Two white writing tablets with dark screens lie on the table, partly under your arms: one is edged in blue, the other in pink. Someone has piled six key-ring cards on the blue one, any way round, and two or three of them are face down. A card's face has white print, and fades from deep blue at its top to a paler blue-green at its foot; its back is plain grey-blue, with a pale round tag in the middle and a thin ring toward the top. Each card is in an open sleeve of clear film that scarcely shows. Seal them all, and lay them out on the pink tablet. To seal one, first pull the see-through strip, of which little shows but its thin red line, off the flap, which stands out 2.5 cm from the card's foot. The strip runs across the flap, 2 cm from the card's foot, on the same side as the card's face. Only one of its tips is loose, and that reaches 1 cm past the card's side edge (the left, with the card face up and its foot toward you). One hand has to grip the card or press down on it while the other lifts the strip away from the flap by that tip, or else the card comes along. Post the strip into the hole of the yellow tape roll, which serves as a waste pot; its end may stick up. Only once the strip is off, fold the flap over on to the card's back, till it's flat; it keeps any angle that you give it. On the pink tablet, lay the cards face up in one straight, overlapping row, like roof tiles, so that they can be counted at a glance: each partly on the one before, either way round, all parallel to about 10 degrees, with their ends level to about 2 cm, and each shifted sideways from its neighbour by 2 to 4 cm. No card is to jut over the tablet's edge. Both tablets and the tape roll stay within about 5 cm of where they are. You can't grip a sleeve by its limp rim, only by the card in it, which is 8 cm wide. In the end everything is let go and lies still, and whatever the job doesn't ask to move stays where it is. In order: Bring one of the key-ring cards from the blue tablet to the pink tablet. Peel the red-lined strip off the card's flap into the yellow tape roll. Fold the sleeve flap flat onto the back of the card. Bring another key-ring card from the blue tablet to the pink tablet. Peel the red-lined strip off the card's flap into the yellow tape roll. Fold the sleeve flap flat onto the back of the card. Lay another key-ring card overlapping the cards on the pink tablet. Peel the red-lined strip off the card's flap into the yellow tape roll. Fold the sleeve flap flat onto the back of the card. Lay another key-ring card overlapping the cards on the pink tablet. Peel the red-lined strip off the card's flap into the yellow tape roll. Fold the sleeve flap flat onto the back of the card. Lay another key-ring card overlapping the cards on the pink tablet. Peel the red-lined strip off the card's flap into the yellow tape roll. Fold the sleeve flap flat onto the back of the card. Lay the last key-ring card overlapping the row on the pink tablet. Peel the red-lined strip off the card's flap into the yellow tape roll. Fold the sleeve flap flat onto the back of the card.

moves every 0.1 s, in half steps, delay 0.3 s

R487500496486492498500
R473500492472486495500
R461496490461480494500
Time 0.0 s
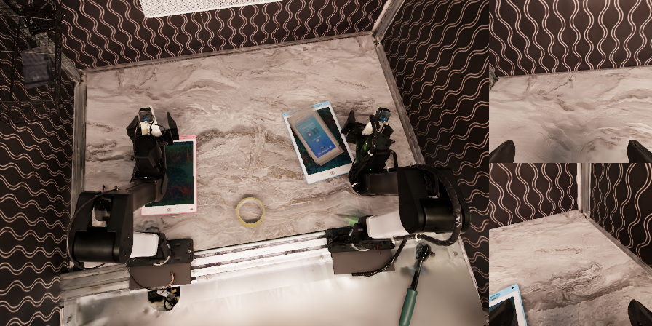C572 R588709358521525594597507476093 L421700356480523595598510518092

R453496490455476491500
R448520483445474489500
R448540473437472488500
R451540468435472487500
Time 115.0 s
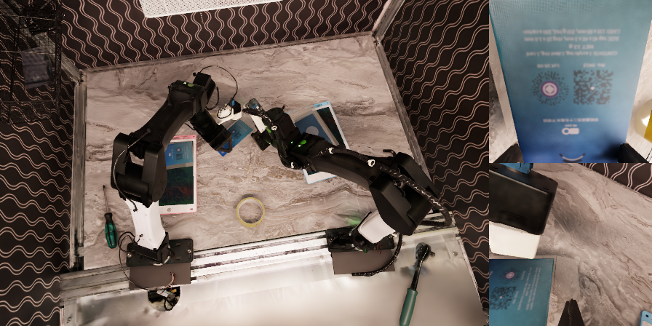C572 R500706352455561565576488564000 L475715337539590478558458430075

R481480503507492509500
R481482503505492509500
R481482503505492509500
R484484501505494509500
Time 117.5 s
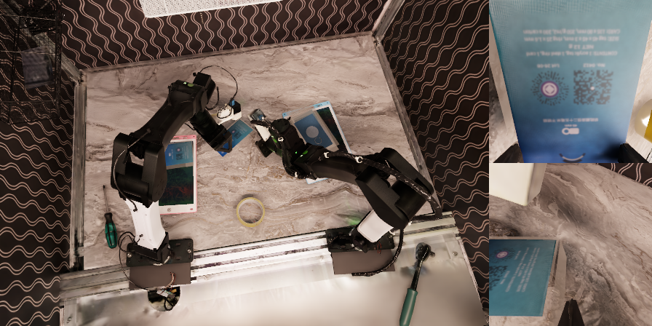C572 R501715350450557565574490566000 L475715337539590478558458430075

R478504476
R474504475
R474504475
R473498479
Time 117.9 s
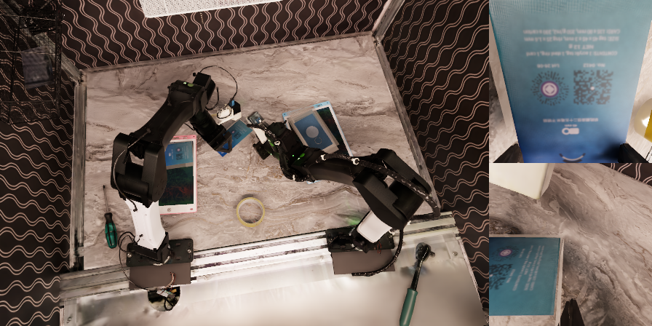C572 R500716349452557567576488564000 L475715336539590478558458431075

R478492486
R481482493
R480474499
R482474499
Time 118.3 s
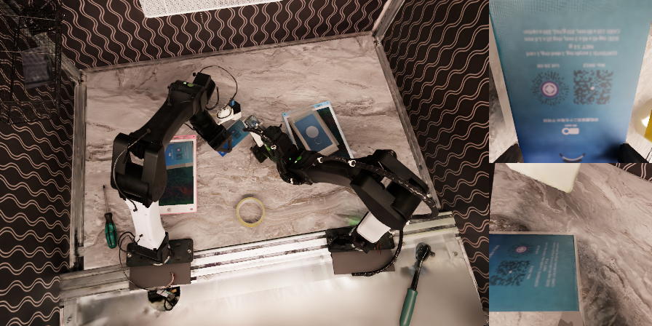C572 R498717346451557566575488565000 L475715337539590478558458430075

R482476499
R484478497 L501498496
R485478495 L501498496
R485478495 L501498496
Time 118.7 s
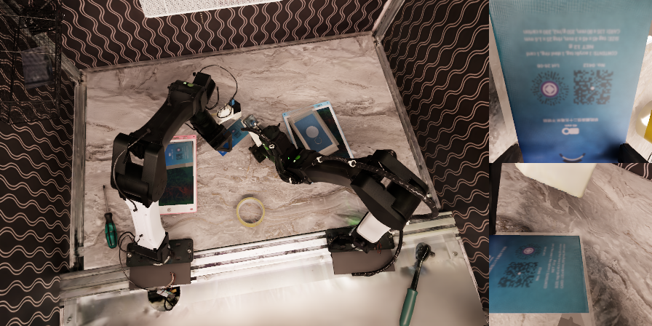C572 R497716346452558565575489565000 L475715337539590479558458430075

R484478497 L501498496
R488480498 L501498496
R494484501
R498486502
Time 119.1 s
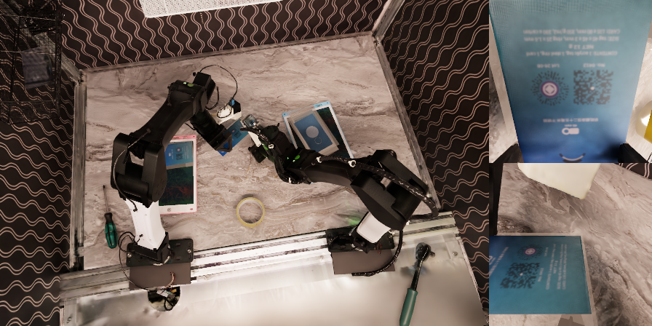C572 R496716346452559565575489566000 L475715337539590479558458430075

R498486502
R498488502
R497488504
R497490504
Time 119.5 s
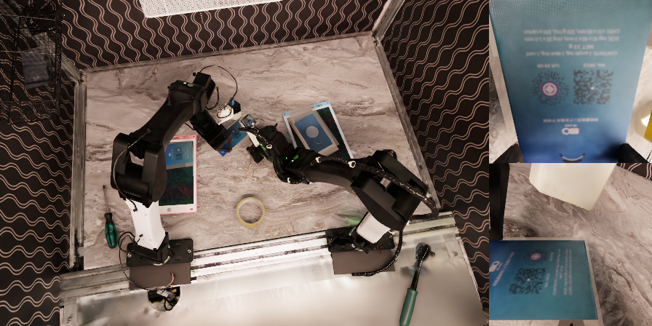C572 R495715345451559565575490565000 L475715337539590479558458430075

R497490504
R498490502
R498492502
R495492503
R495492503
R495492503
R495492503
R496492501
R496494501
R496494501
R498494502
R498494502
R498494502
R517484483
R538474464
R555468448500500500500
R574488455487502490514 L468500495505512505490
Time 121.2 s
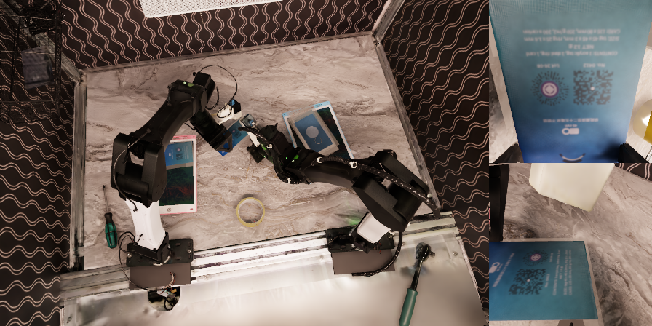C572 R495715345452558565575490565000 L475715337540589478558457431075

R593530464470506475510 L439498490513522508490
R594578469459506463506 L435498487513524508490
R599602478449508455514 L421488489517528509490
R596600483442506456515 L418482493523532508490
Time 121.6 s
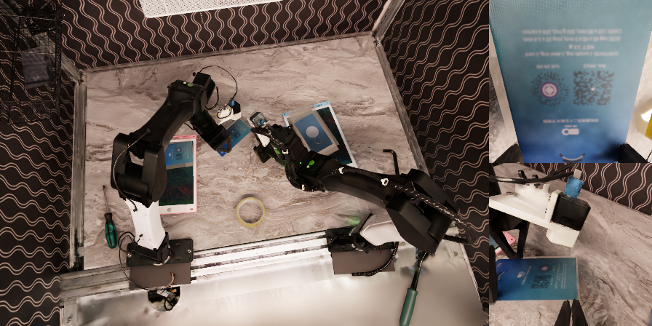C572 R499698341446547569576492565008 L474716336537590478557459429075

R583586485448504461509 L430484493519530507490
R586580484446504461517 L425486490519532509490
R587586476442502458516 L420490491521534509490
R581584473446502461509 L429494488517530509490
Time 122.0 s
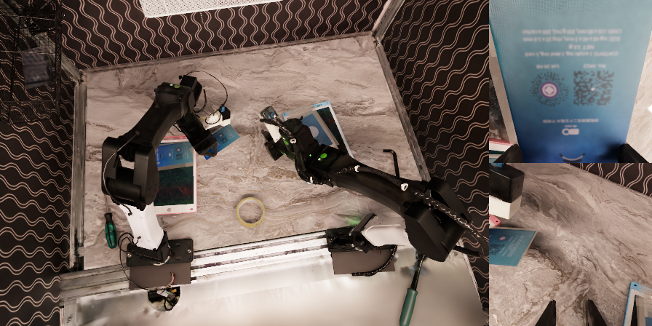C572 R509700343454560565578493562025 L462716334530593479550466420075

R585590473442502460517 L424498492521532509490
R591598466438502457516 L422502495523536510490
R584594467440502460509 L430506495521532507490
R587588465439502462516 L425506502523532510490
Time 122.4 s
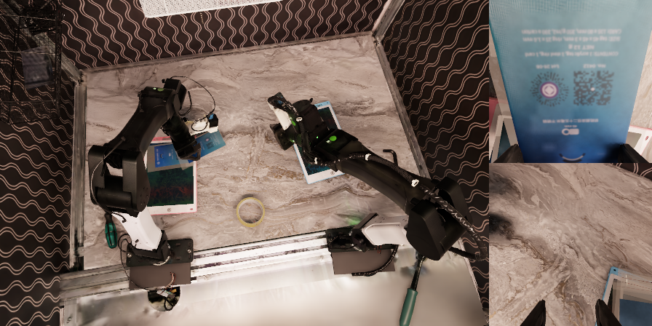C572 R517698347461571559580495560045 L450715332522596482539474412075

R587586462435502461516 L422510506525536510490
R584582459439502464509 L430510505523532508490
R586580457437502463517 L426510504525534510490
R589578452435502465516 L422512506527536510490
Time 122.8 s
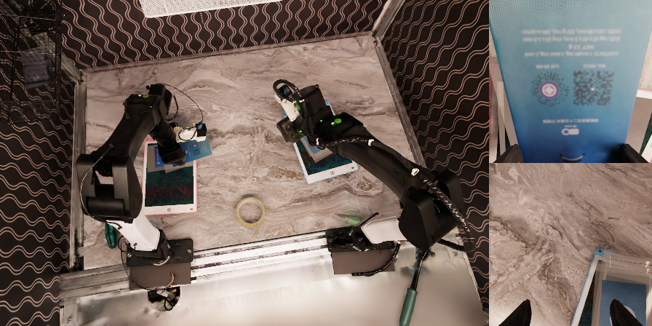C572 R525700350470582549581496558068 L439717329515598485527482405075

R583574453436502467509 L430510507525532510490
R587572451434504467500 L453502513519522507490
R584570445434502467500 L479498519515516505490
R582566444436502469500 L495496517512510502490
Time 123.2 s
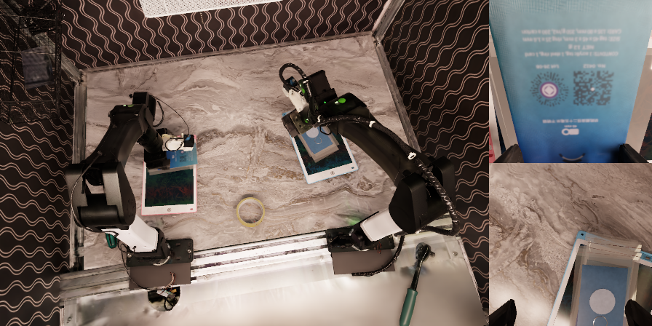C572 R533702354480590538583496555088 L427720327509599491513490401075

R575572439440502472500 L498494512510504500490
R565574436443502475500 L499494508508502499490
R555574434449500478500 L499494506506500499490
R551570437453500480500 L499494506
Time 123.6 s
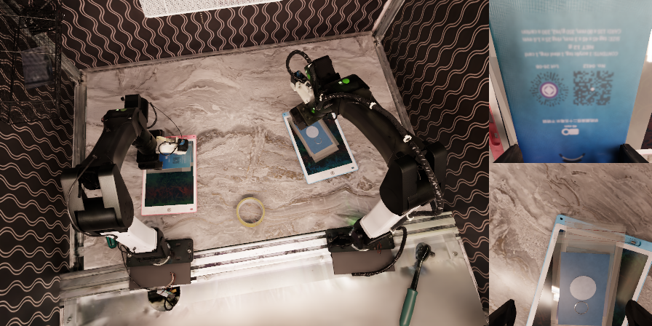C572 R541704356488596526585496553089 L423721328506600495506495400075

R548564441455502480500 L499498506
R547562445457502481500 L500500502
R547562447457502481500
R545562445458502483500
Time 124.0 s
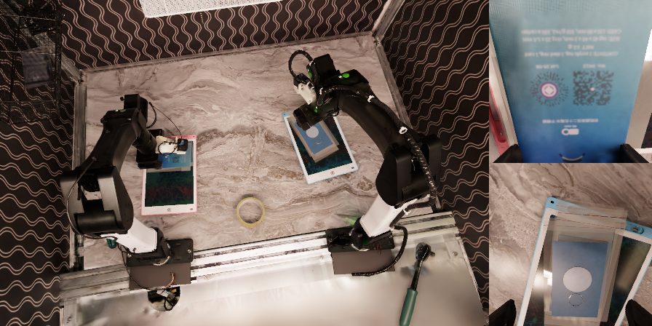C572 R544707355492598518585497553089 L423720328506600497505497400075

R544556442460502483500
R538550441462500486500
R536548439462500486500
R534548441462500486500
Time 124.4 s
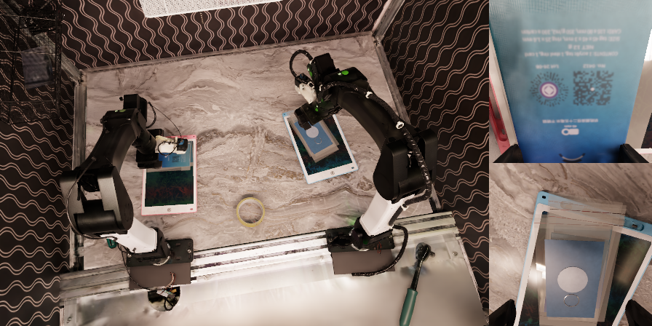C572 R546710356494599515585497552089 L423720329506600498505498400075

R534548441462500486500
R531542444466500486500
R524524451473500490500
R517510460481500493500
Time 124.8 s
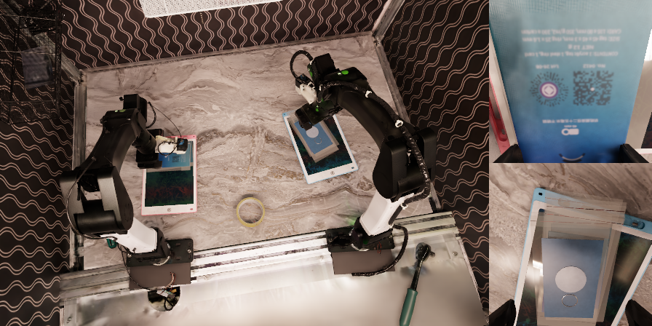C572 R547711356496599512585498552089 L423720329506600498505498400075

R511506467487500496500
R508504477490500496500
R505504485494500499500
R504502490
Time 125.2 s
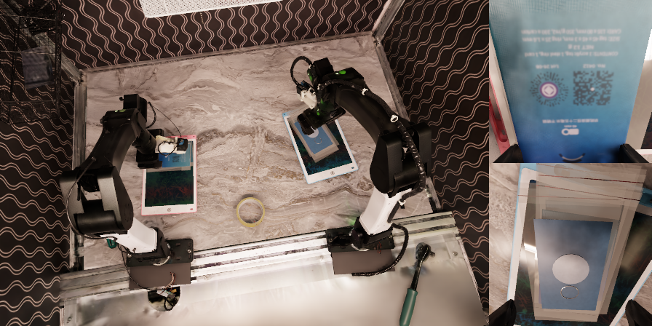C572 R549715351500600502585499552089 L423720329506600498505498400075

R501502496
hold
hold
hold
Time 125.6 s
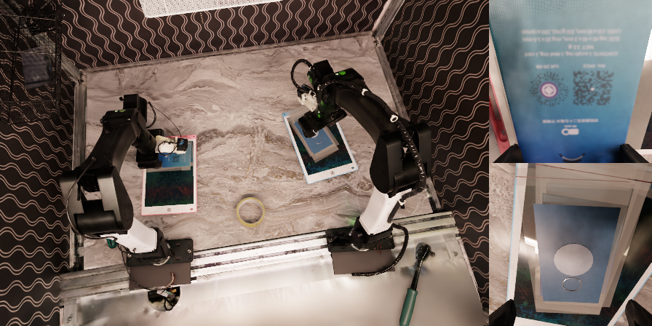C572 R550716349501600498585500553089 L423720329506600498505498400075

hold
R499512508502512500500 L500520500500500502490
R496526512502524500500 L500540500499500504490
R496526512502524500500 L500538502
R495536515500530500500 L499538508
R495540515500534500500 L498538512
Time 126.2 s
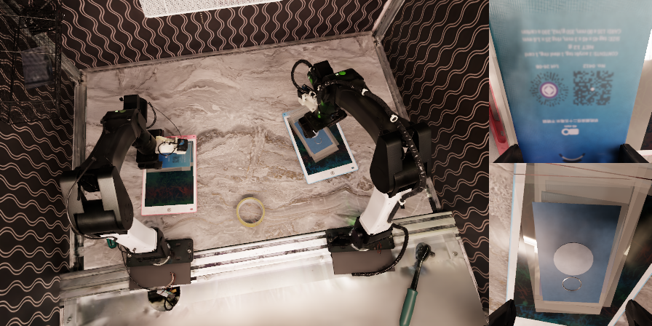C572 R551716349501600498586500551089 L423721328506600498505497400075

R495540515500534500500 L499540508
R498538514502526500500 L499532506
R498532512502518500500 L499522506
R498528512502514500500 L499516506
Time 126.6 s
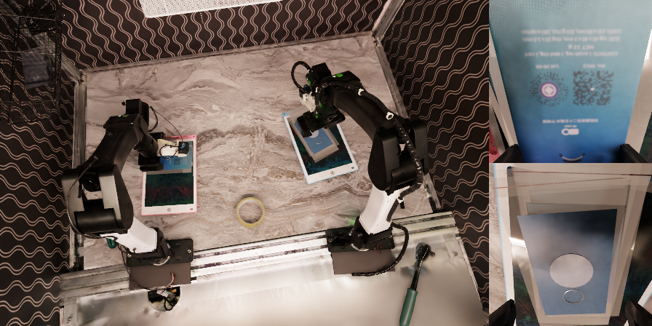C572 R550720350501600498591500541089 L423725328506600499505499400075

R496528510502510500500 L499516504
R496528510502510500500 L498516502
R497528508502508500500 L498516500
R497524508500508500500 L498514500
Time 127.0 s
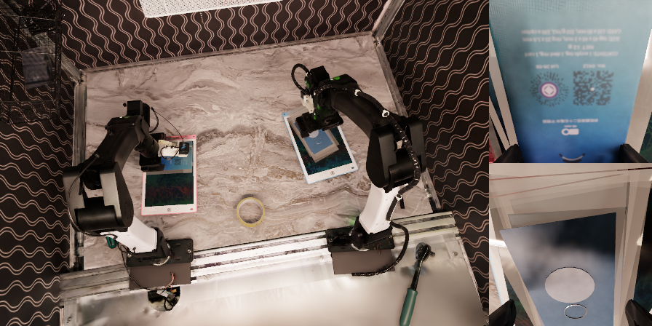C572 R550724351501600498594500534089 L423727328506600500505499400075

R497518508500506500500 L498508500
R497514506
R497510506
R497508506
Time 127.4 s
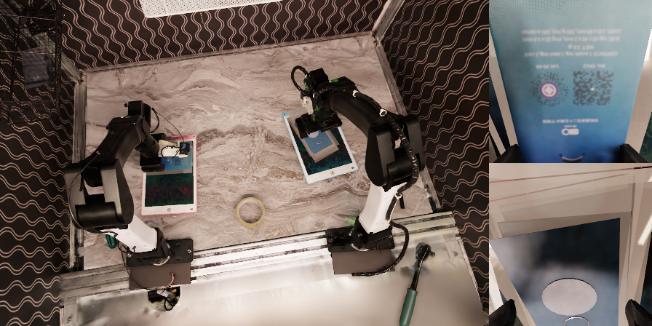C572 R550727351501600498595500533089 L422728329505600498506498400075

R497508504
R497508504
R497504504
hold
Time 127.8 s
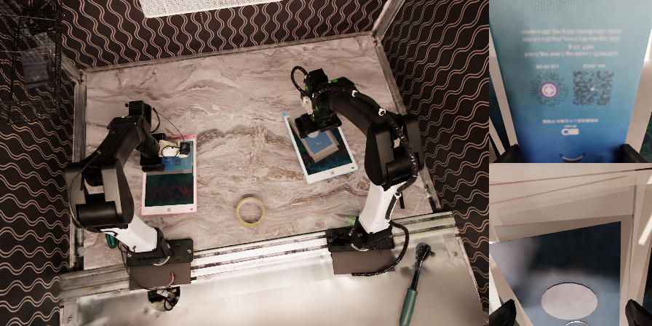C572 R550727351501600498595500532089 L422728329504600498506498400075

hold
hold
hold
R500500502502500500495 L502500500500500500514
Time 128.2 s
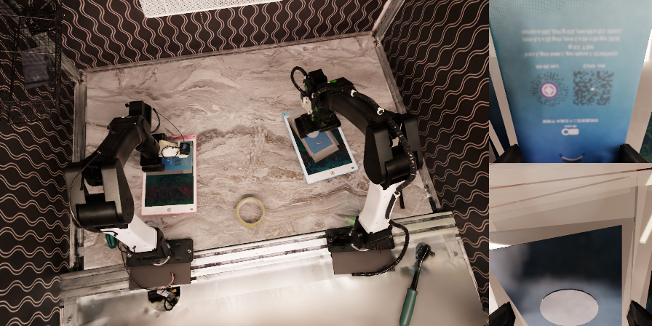C572 R550728351501600498595500530089 L422729329504600498506498400075

R500498502502500500495 L502500500500500500506
R500500500500500500494
R500498498500500500494
R500500498500500500494
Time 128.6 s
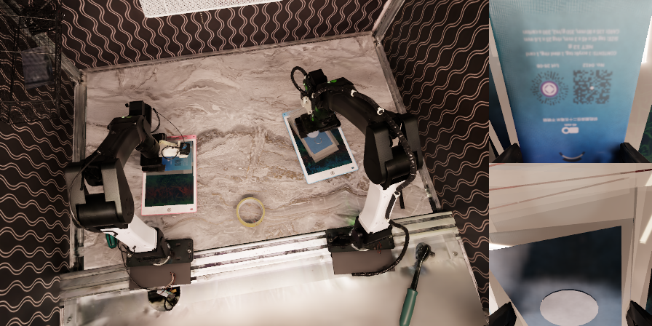C572 R550728352501600498595500530086 L422729329504600498506498400081

R500500498500500500494
R500500498500500500495
R500500498500500500495
R500500498500500500507
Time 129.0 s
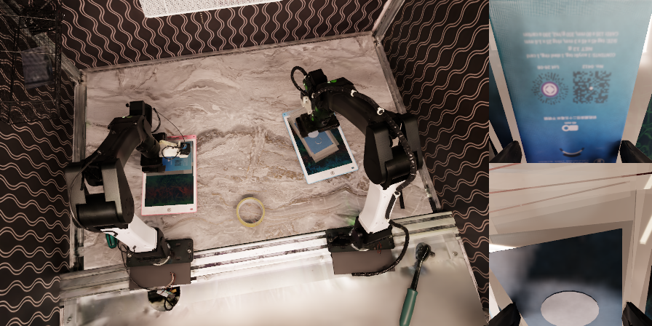C572 R550728352501600499595500530080 L423729329504600498506498400081

hold
hold
hold
R500476498 L500492500500500500511
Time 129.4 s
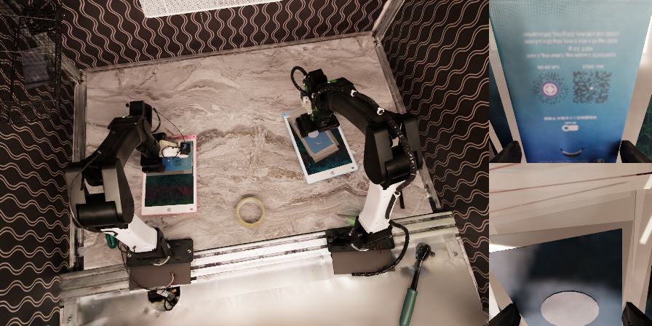C572 R550728352501600499595500530080 L423729329504600498506498400081

R500454498 L500486500500500500511
R492422497503504509500 L500468500500500500507
R484392501509510518500 L500450500
R469392503520516530500 L509430506507490493500
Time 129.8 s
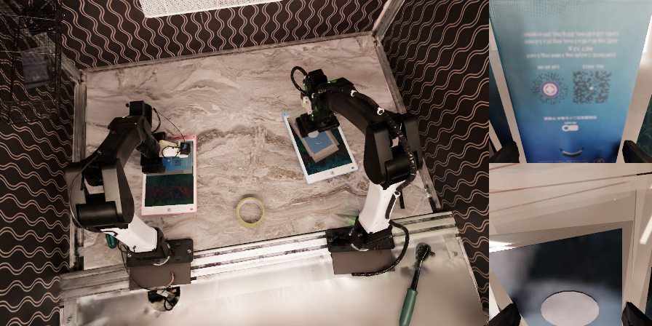C572 R550728351501600498595500530080 L423729329504600498506498400088

R460408499522522540500 L519416507514480486500
R456434497521524544500 L532422505520470479500
R452454496521526548500 L541434507523462471500
R449458504522526550500 L545448507524458467500
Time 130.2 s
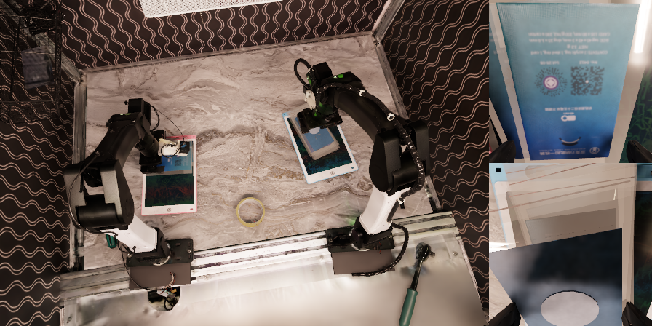C572 R548717351494600503596505526080 L423725328505600497508497400091

R443450513526526553500 L548460506522456465500
R440440519527524555500 L549460512524454465500
R438436520529522557500 L550456518528454464500
R436434520527518561500 L551454522530454462500
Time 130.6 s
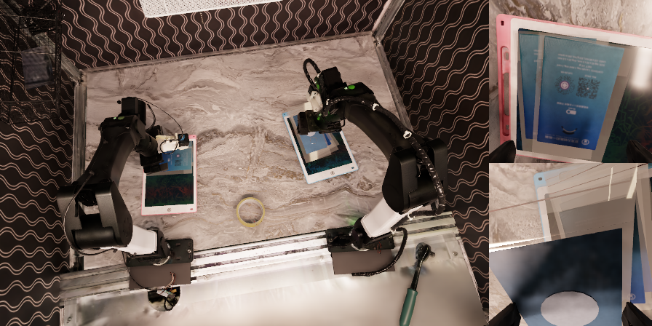C572 R543713347477597511597521515080 L428717328515599508524504403091

R434432520524514563500 L553452525531456460500
R432428521524510565500 L554450527527458458500
R432424519524508565500 L554446529524460453500
R432420517522504566500 L554444529521464449500
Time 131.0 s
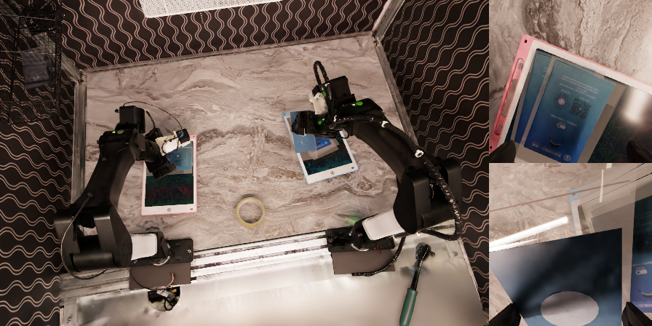C572 R536709345457587523590543506080 L434713327525595521546507412091

R430414517522502566500 L554444527519468446500
R429410515522496566500 L557442525519472444500
R429408511522492566500 L557440523519472444500
R430404509522486566500 L559436524519474444500
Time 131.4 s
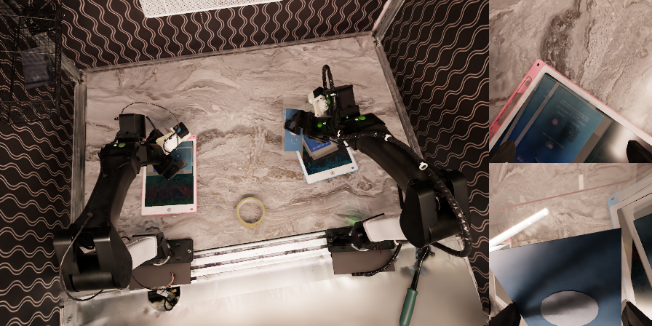C572 R529705345438572530576565502080 L440709328537587533564502424091

R426400504522480566500 L559434526520474442500
R423398500522474564500 L558430528516478442500
R422402495520470564500 L558428528514482439500
R424410492517466559500 L558424528510488439500
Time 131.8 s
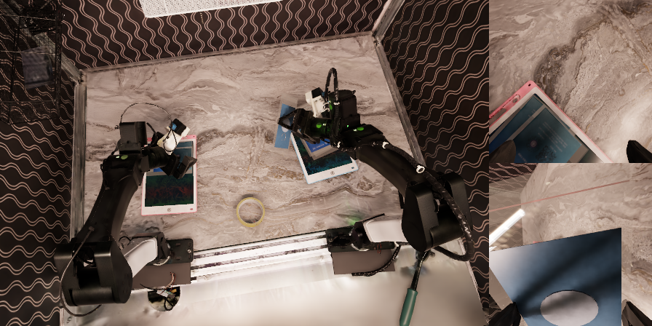C572 R521699346421552533556583503080 L447706328550576542575488435091

R425410488515462555500 L559424524508492438500
R428404484518456552500 L561422522506496438500
R428400480518452550500 L562420518506500438500
R428394482521450548500 L560420516504502438500
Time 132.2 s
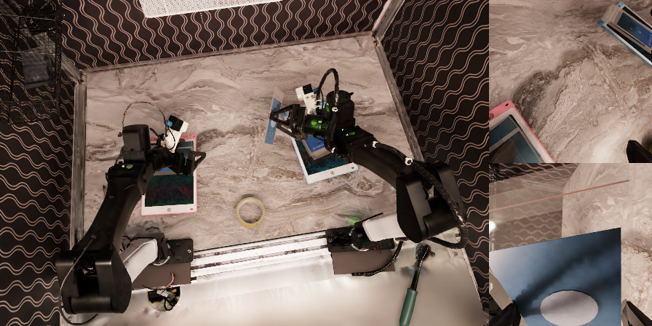C572 R511691345407527525530595508080 L455702330563561548576467444091

R430392481523450546500 L558420516504504438500
R453410480525462534500 L560420516499510441500
R475430480522476524500 L561418514497514443500
R493446483520486515500 L561414512495520446500
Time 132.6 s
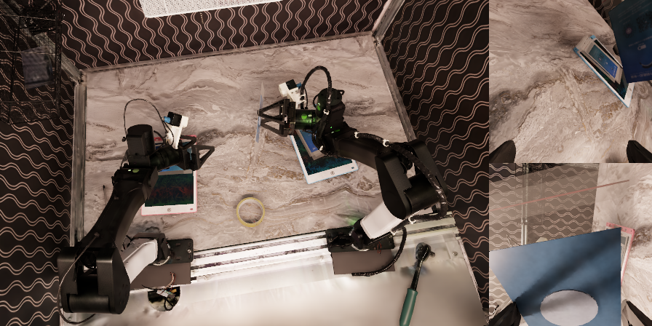C572 R501684345400507507508599510080 L463696331576544548565444449091

R495458491518492511500 L560414508494522448500
R495466495517494509500 L542426505500518464500
R494470497515496507500 L540426504503520466500
R494476499513498506500 L536424504505520470500
